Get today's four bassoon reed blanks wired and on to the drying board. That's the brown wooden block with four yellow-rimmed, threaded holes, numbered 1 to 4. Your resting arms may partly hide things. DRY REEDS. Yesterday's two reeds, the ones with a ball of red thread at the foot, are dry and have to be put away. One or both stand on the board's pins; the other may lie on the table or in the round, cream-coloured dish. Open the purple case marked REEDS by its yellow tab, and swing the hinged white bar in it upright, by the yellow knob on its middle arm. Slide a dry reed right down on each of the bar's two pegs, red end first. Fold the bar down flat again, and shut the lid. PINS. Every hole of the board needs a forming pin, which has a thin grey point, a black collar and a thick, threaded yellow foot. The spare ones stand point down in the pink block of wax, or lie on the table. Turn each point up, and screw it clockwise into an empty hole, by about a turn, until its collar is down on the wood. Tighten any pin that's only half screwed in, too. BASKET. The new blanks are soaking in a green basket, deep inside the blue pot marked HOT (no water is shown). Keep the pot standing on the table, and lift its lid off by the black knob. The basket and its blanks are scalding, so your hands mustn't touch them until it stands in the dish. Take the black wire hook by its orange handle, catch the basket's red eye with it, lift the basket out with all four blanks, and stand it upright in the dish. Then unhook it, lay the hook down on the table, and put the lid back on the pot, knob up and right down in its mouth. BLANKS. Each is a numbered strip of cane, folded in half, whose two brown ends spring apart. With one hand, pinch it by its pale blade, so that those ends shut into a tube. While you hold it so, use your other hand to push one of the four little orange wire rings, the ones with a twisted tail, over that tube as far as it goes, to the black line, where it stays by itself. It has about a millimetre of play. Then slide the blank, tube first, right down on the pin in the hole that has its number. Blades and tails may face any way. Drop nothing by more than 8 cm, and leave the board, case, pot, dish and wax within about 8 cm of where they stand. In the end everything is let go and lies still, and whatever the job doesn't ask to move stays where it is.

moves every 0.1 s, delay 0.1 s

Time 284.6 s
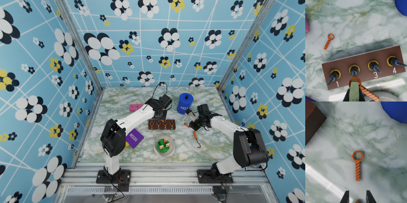C551 R570708365476592532580500560021 L510685371510592539597500475008

L500513498
L500513498
L500514498
L500515498
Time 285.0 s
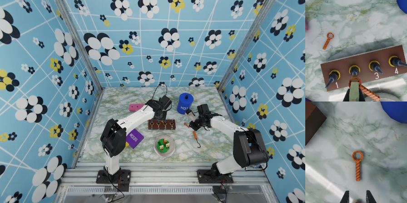C551 R570708365476592532580500560021 L510687371510592539597500475008

L500515498
L500515499
L500514499
L501514499
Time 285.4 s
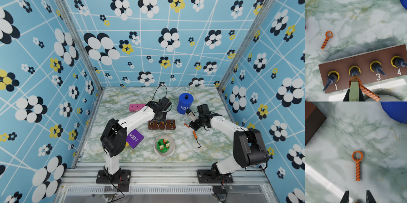C551 R570708365476592532580500560021 L510690371510592539597500475008

L500514498
L500513498
L500511498
L501510499
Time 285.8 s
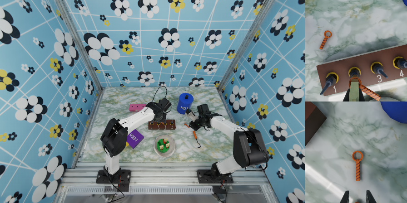C551 R570708365476592532580500560021 L510692371510592539597500475008

L500509498
L500509498
L500508498
L500508498
L500508498
L500508498
L500500500
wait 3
L500500500500500500517
L500500499500500500517
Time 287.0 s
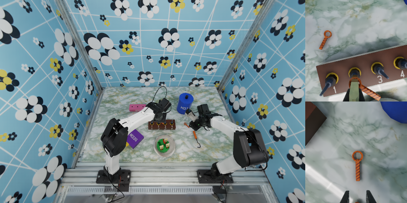C551 R570708365476592532580500560021 L510693371510592539597500475009

L499499498499500501514
L498497496
L496490491
L495483487498500502500
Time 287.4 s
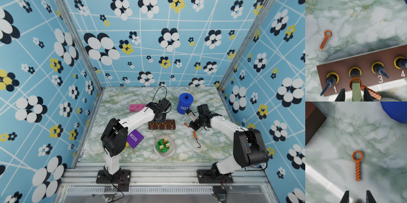C551 R570708365476592532580500560021 L509693371509592538597501475024

L495472481498503502500
L496461476499506501500
L498459462500517500500
L500460449499527500500
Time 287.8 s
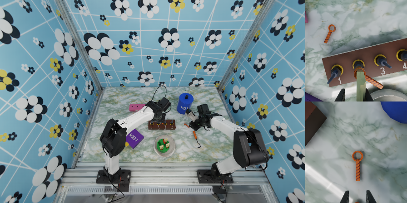C551 R570708365476592532580500560021 L507689367508593536596503473024

L501475432498540500500
L499491421496549502500
L501510417497554501500
L507517421499556498500
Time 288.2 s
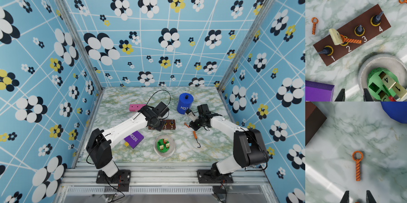C551 R570708365476592532580500560021 L507682349520594529580502440024

L511522434502551495500
L515521446504545492500
L512517463504532492500
L508513474504522493500
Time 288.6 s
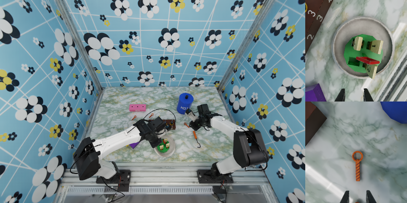C551 R570708365476592532580500560021 L506691328530594515543500410024

L508503486503513494500
L508497492502508495500
L507493495502505495500
L505494495501504496500
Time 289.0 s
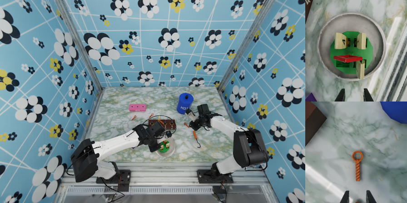C551 R570708365476592532580500560021 L507695325534593513532501405024

L504494494500503496500
L503495493500503497500
L502496494500502497500
L501498495
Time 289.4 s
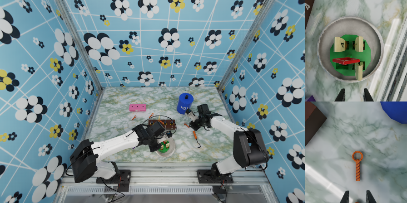C551 R570708365476592532580500560021 L508694324537592512530501405024

L500500498
hold
hold
hold
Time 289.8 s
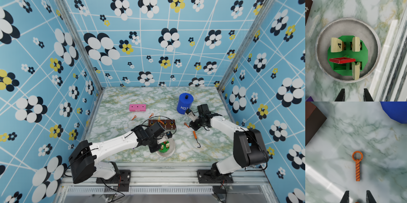C551 R570708365476592532580500560021 L508693324538592512529500404024

R499501502 L502502501
R498502504501500501500 L505504502501499499500
R497506506 L508509503
R496511508501499501500 L509514503
R496515508 L510518504
R495517508 L509520504
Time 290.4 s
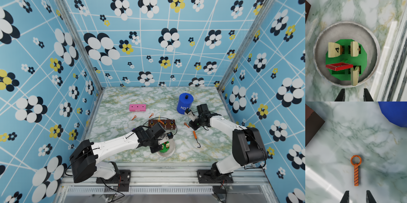C551 R569709367475591533580500560021 L510695323540591512528501404024

R494517506 L509520505
R495517505 L508519506
R496517502 L507518506
R495517499499499499500 L506517505
